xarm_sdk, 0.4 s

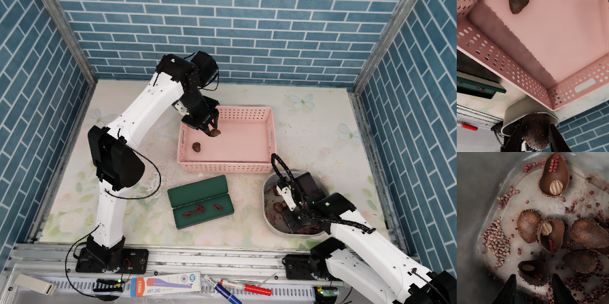R 142 -224 48, 25 14 -96, 49 -87 0, 35. L 351 31 204, -2 -34 -94, 81 -56 18, 27. Camera -143 -18 877, 53 -1 -85, 3 -100 2
right.set_servo_cartesian([142.1, -224.1, 48.2, 179.8, -16.9, 29.3])
right.set_gripper_position(325)
left.set_servo_cartesian([350.9, 31.4, 203.7, 169.0, 16.9, 52.2])
left.set_gripper_position(250)

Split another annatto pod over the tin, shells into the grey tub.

right.set_servo_cartesian([170.3, -233.2, 96.2, 180.3, -18.6, 28.5])
right.set_gripper_position(444)
left.set_servo_cartesian([348.1, -2.5, 199.1, 160.4, 8.9, 33.6])
left.set_gripper_position(206)
